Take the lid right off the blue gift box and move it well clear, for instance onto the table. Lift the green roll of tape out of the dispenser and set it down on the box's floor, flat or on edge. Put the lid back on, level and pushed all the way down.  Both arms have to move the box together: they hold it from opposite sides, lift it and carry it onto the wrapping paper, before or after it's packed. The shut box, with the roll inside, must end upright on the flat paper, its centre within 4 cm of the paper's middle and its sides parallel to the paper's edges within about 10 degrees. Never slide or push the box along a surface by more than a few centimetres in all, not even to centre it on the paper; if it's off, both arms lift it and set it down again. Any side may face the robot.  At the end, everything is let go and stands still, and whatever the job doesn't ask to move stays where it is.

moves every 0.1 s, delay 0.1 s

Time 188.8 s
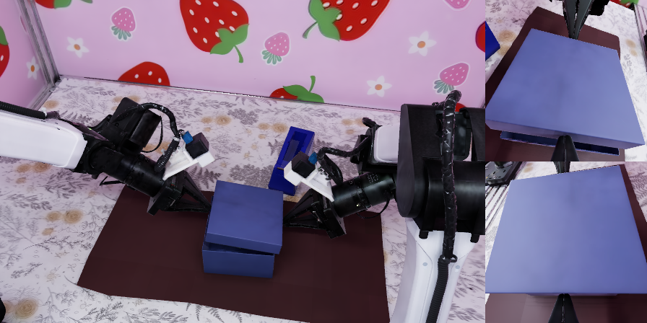C545 R520660372414551495506520598000 L487654375582556490504476403000

R487499497503498500500 L511483490507506492500
R487498497503498500500 L510484490506506493500
R487498498503498501500 L510485490506506493500
R488498499502498501500 L511486491506506493500
R489498500502498501500 L511488491505506493500
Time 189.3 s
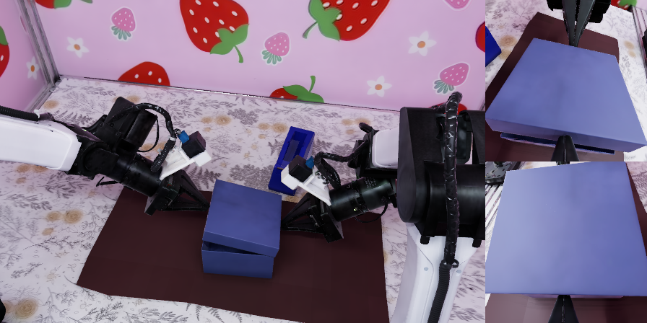C545 R519660371414551496507519598000 L486652374583555491504478402000

R489498501502498501500 L511489491505506494500
R490497501502498501500 L511488492505506494500
R490497501502497501500 L511488491504506494500
R490496501502497501500 L511489491504506494500
R490496502502497501500 L511489491504506494500
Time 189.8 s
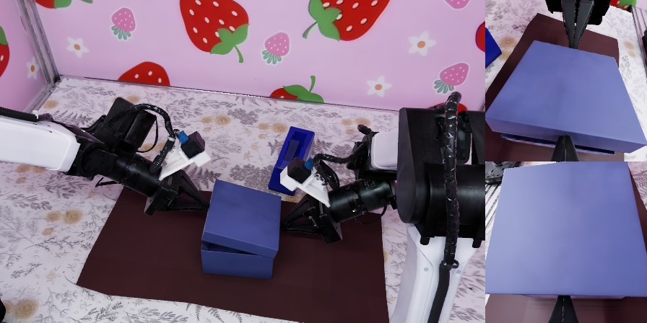C545 R519661371414551496507519598000 L486652374583554491503479402000

R490496501502498501500 L511489491504506494500
R490497502503497501500 L510490492505506494500
R490498502504497500500 L508492492506505494500
R490498502505496500500 L507493492507505494500
R490499502506496500500 L505494493507505494500
R491499502506496500500 L506494494507504495500
R491499502506497499500 L505495494507504495500
R491499502506497499500 L505495494506504495500
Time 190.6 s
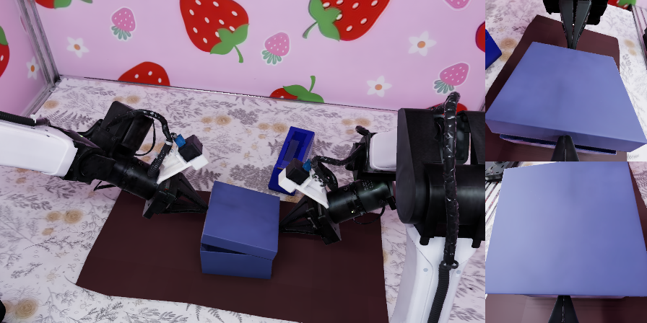C545 R519661371415552496506517598000 L486652373584553493503482402000

R492499502506497499500 L505495495506504496500
R493498503505497500500 L506495495505504496500
R493498503504497500500 L506494496504503496500
R493498503504498500500 L506494496504503496500
R493498503504498500500 L506494496504503496500
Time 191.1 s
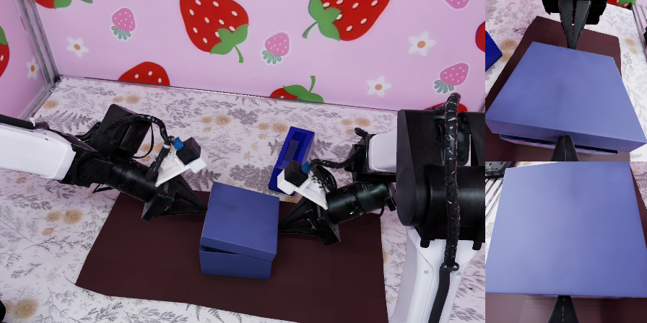C545 R518662370415553497505515599000 L485653373585553493502484401000

R493498503504498500500 L506494496504503497500
R492498503503497500500 L506493496503503497500
R493497503503497500500 L506493496503503497500
R493497503503498500500 L506493496503503497500
R492494503502498500500 L506495495502504497500
R492492504502497500500 L505497494502504497500
R492491505502497500500 L505499493501504497500
R492490505502497500500 L504501492500505497500
R491490506502498501500 L504503492500505497500
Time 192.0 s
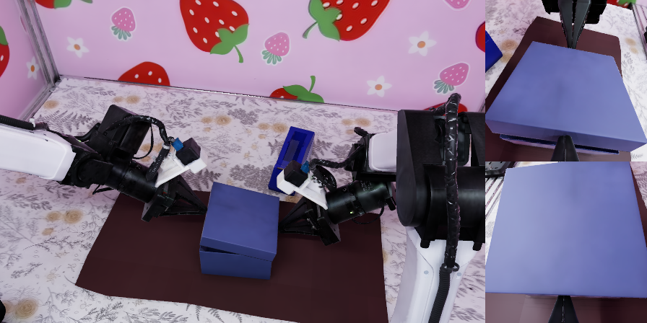C545 R518662370416554497505515599000 L485653373585553494502485401000

R491490506502498501500 L504503492500505497500
R491490505502498501500 L504503492499505497500
R491490506502498501500 L504503492499505497500
R492491506503498501500 L505502492499505496500
R492491506503498501500 L505501492500505496500
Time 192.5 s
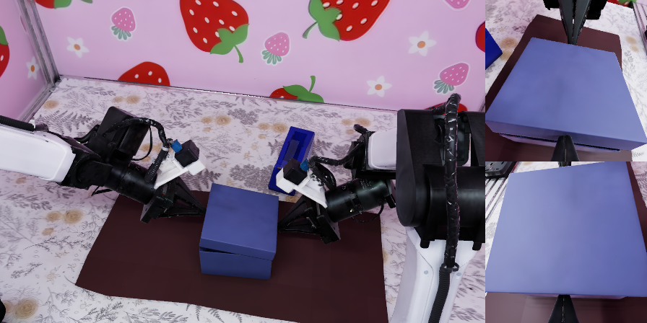C545 R518661370416554496505516599000 L485654373585553494502485401000

R492492505503498501500 L506500492500505496500
R492492506503498501500 L506498493500505496500
R492492506503498501500 L506498493500505496500
R492492506503498501500 L506498493500505496500
R492492506503498501500 L506498493500505496500
R492492506503498501500 L506498493500505496500
R491493507504498501500 L505499493500505496500
R491493509506498501500 L505500493500505496500
R490493508506498502500 L504501493500505496500
R490493508506498502500 L504501493500505496500
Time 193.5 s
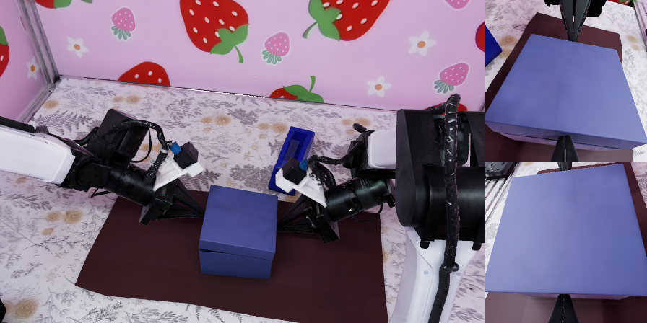C545 R518661371416554496505515599000 L484655373585553494502485401000

R490494507505499502500 L504501493500505496500
R490494505504499502500 L504501492500505496500
R490495504503499502500 L504501492500505496500
R490496503503499502500 L504501493500505496500
R490497502502499502500 L505500493500505496500
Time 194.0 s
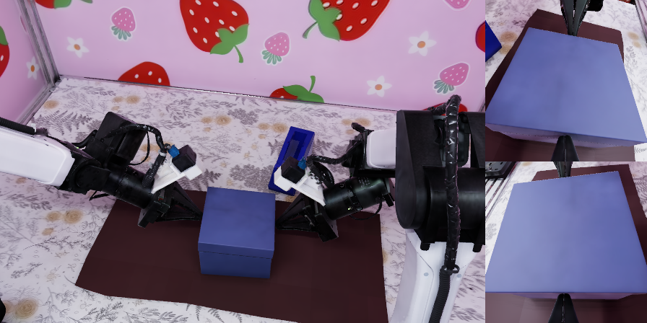C545 R517660371416554497505514599000 L483657373584553494503485401000

R490497502502498502500 L505499494500505495500
R490497502502498502500 L506498494501505495500
R490497502502498502500 L506497494501505495500
R491497502502498502500 L506497494500505495500
R491497502502499502500 L506497494500505496500
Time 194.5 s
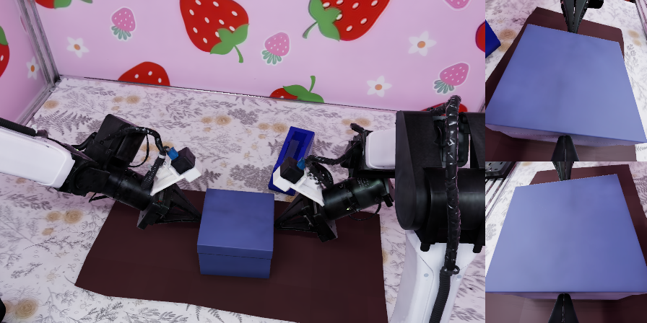C545 R517660371416554497505513599000 L483658373584553494502485401000

R491497502502499502500 L506496494500505496500
R491497502502498502500 L506496494500505496500
R491497503502498502500 L506496494500505496500
R491497503502498502500 L506496494500505496500
R491498503501498503500 L506497494500505496500
R490500504500498503500 L506499494499505496500
R490499505500498503500 L506500495499505496500
R489499507499499503500 L505501495498505496500
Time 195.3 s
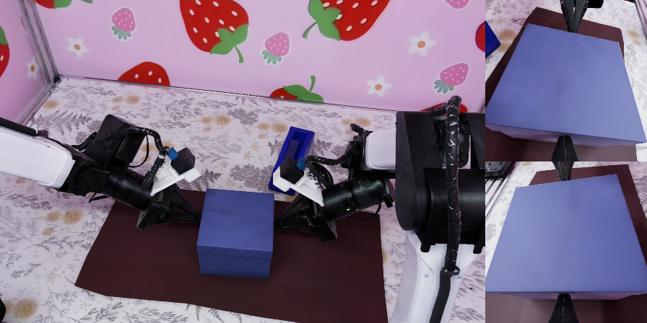C545 R517660371416554497505513599000 L483658372584553493502484401000

R489499508500499503500 L505500495499505496500
R489498509500499504500 L506497495499505495500
R490499508500499504500 L507495494500505494500
R490499508500499504500 L507494494500505494500
R490500508500499503500 L507493494500505494500
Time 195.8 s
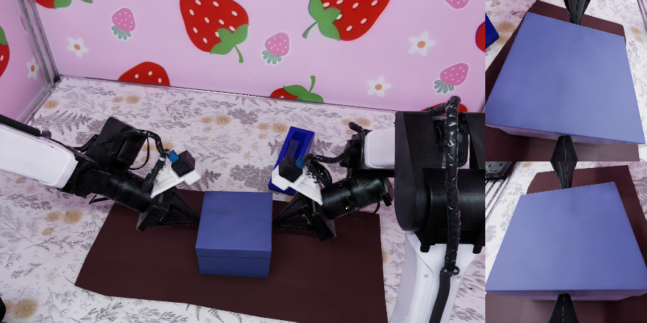C545 R516659371416554497505514599000 L482661373584554493503483402000

R491500507500499503500 L508492494500505494500
R491501507500498503500 L508492494500506494500
R491501507500498503500 L508492494500506494500
R491501507500498503500 L508491494500506494500
R492501506500499503500 L508491494501506494500
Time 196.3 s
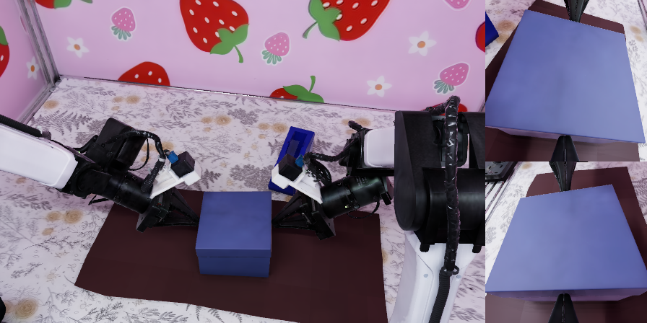C545 R516659372416553497505514599000 L482661373584554493503482402000

R492502506500499503500 L508491494501506494500
R492502506501499503500 L508491494500506494500
R493503505500498503500 L510489495499505494500
R494505505499498503500 L511487496497505495500
R495506504498499503500 L511487496497505495500
R496508503497499503500 L512487496497505495500
R496508503497499503500 L512487497497505494500
R497509503497499503500 L513486497497505494500
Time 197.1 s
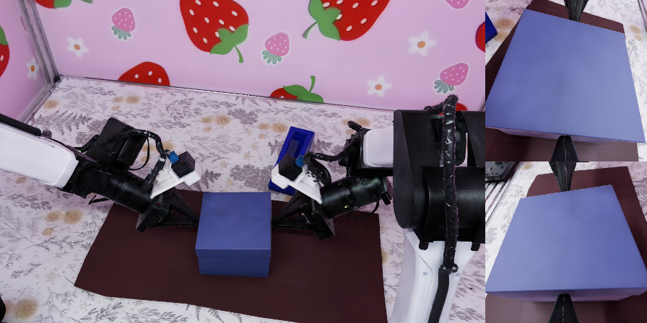C545 R516660372415552496505516599000 L482661373583555492503481402000

R497509503497499502500 L513486497497505493500
R497510503497499501500 L513486497498505494500
R497510503 L513485497498505493500
R497510503 L513485497499505493500
R497510503 L513485497499505493500
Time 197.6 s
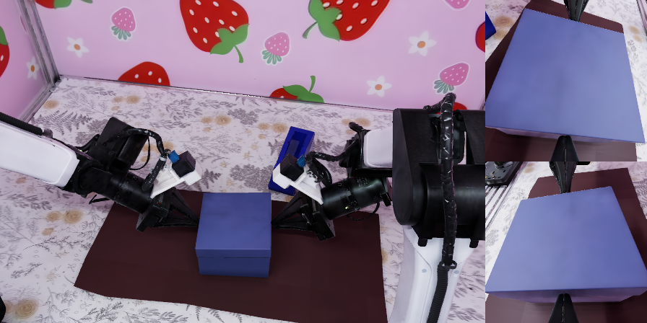C545 R516660372414551495505517598000 L482661373583555491503479402000

R497510503 L513485497499505493500
R497510503 L513485497499505493500
R497510503 L513485497499505493500
R497509503 L513485497499505493500
R497509503 L513485497499505493500
R498515502 L514485497499506493500
R498521501 L514485497500506493500
R498523500498500500500 L515485497500507493500
R498525500 L515486498501507493500
R498525500498500499500 L515486499502507492500
R498522501 L516485501504507490500
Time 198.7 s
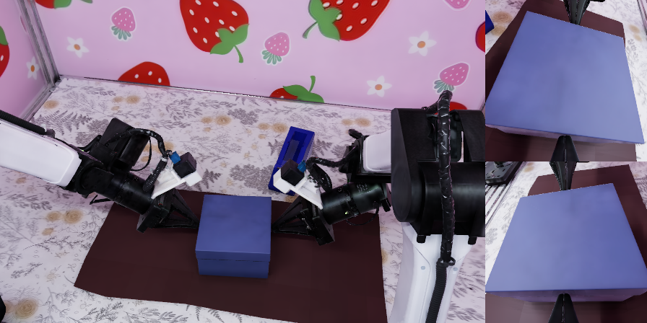C545 R516663371413550495505518598000 L482662372582556490503477403000

R499519502 L515487500504507490500
R498518502 L514488499504507491500
R498518502 L513489498504507491500
R498519501498501499500 L512492497503507491500
R498519501 L512493496503507492500
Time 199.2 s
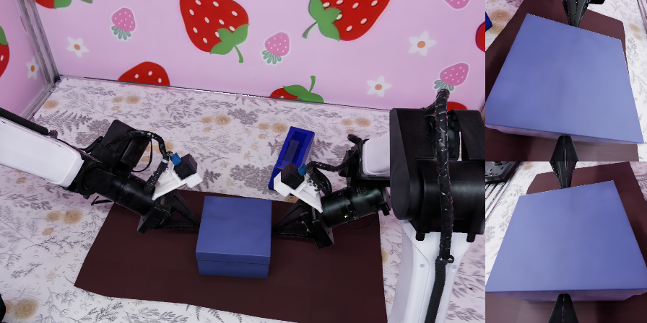C545 R516664371413549496505518598000 L482663373583555489502477403000

R498520501 L512494496503506492500
R498522501499499497500 L511495496503506493500
R498522501499499496500 L511495496503505493500
R498522501498499496500 L511495496503505493500
R498521500498498496500 L511495496503505494500
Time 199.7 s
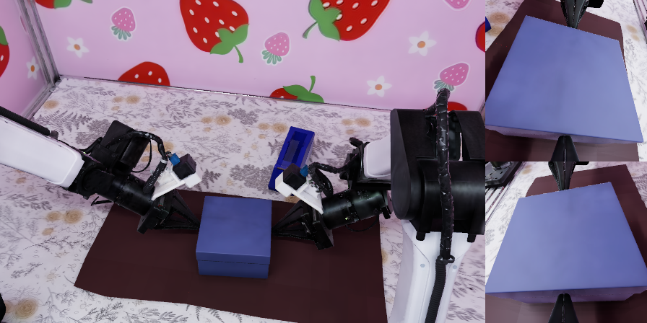C545 R516664371412547497507518598000 L482663373583554488501477403000

R498521500498498496500 L511495496503505494500
R498521500498498496500 L511495496503505494500
R498521501499498496500 L511495496503505494500
R498521501499498496500 L511495496503505495500
R498521501499498496500 L511495496502505495500
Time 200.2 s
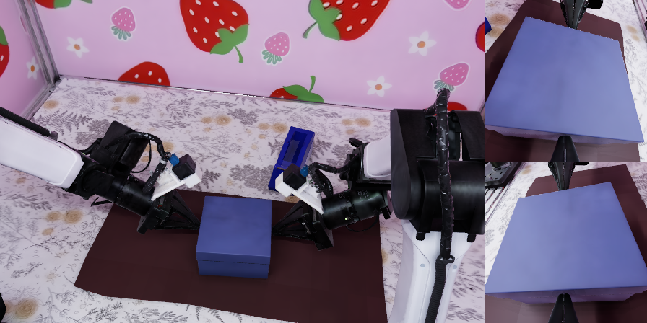C545 R516664371412547497507518598000 L482663373584553488501477403000

R506516501499498496500 L501493497502505495500
R514511500499498496500 L491491498502505495500
R521505500499498496500 L484489498502505495500
R527499499498499495500 L479487497501504496500
R528499500500500494516 L478488495501503498516
R524500498501500494516 L481491491501504499516
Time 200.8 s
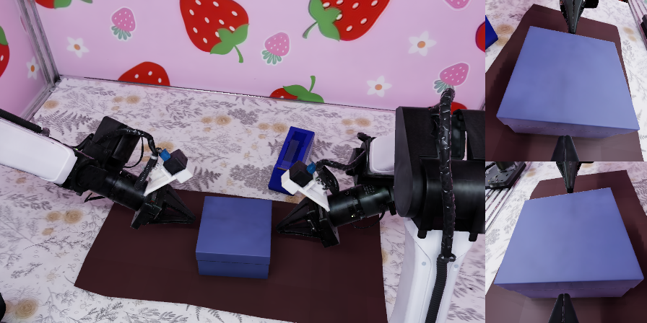C545 R519662371411546496505517598002 L479660374586550489498483402002

R524497496504499493540 L479492490502504500540
R525492497507499493532 L476493490503503501532
R523493499507499492518 L479495490502502501519
R522494500507499492533 L481496489502503501534
R520498499505499492532 L484498489500503501532
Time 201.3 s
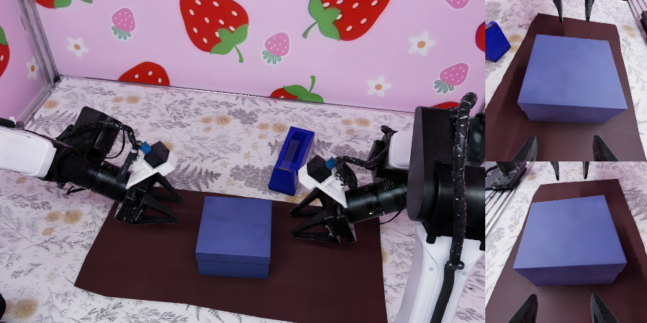C545 R524656370411545501506511599060 L473655375586550493496494400061

R521499499505499492517 L483499490500502501517
R520500500504499492500 L485498490
R518501500504499492500 L487499489499502501500
R517502500503499492516 L488499489498502501516
R518503500503500492516 L488500490498502501516
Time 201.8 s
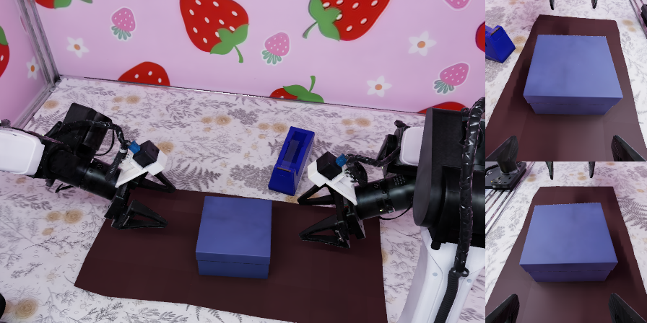C545 R527652369410544504506505600084 L469653375586551495495499400084

R518502500503500492509 L488499491498501500509
R517504500502500492500 L489500490
R514506500501499492500 L491500490497501500500
R513508501500499492500 L493502489495502500500
R512509501499499492500 L495503489495501500500
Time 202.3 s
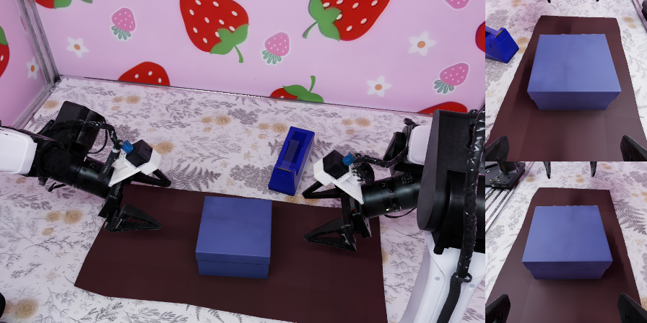C545 R529650369411544506507501600092 L467652375586551497494503400093

R512509502499499492500 L495503490494501500500
R512509502499499492500 L495503491495501500500
R511510500499499492500 L495502491495501500500
R509512498498499493500 L496502492495501500500
R506511496497499494500 L497501493496500500500
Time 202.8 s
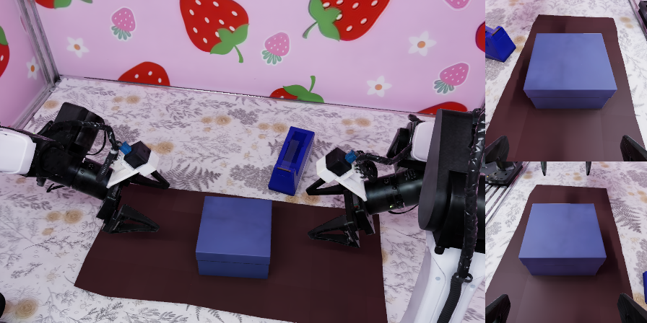C545 R531650370412547507507499600092 L466652374586551495494501400093

R504509497498499496500 L499500496
R502506498498499497500 L499500498
R501504499
R500502500
hold
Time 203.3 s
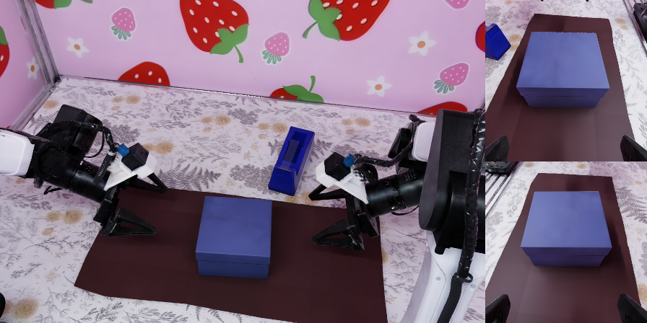C545 R532652369414551505506500600092 L466653373586550493493498400093

hold
hold
hold
hold
hold
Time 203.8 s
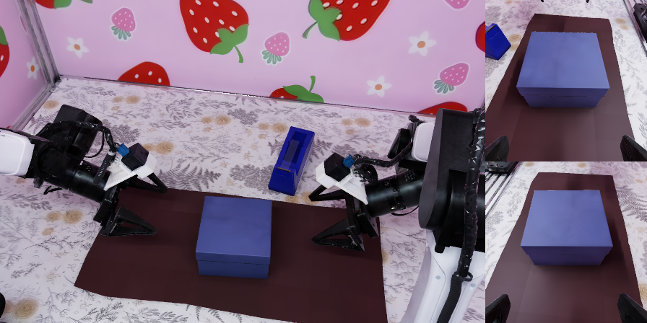C545 R532652369414551504506501600092 L466653373586550493493498400093

hold
hold
hold
hold
hold
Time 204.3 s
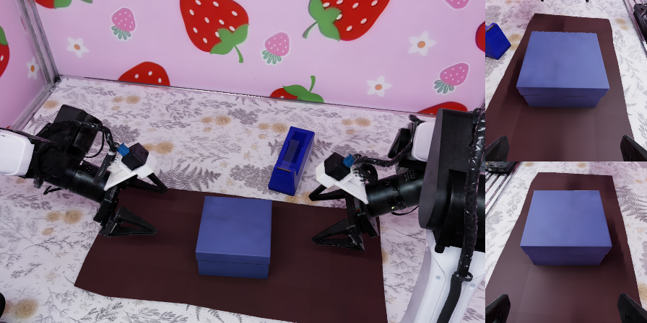C545 R532652369414551504506501600092 L466653373586550493494498400093

hold
hold
hold
hold
hold
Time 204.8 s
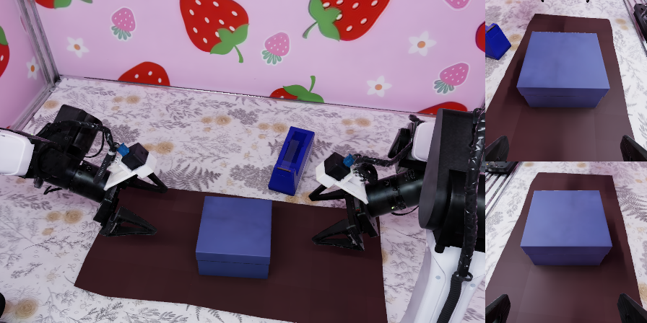C545 R532652369414551504506501600092 L466653373586550493494498400093

done
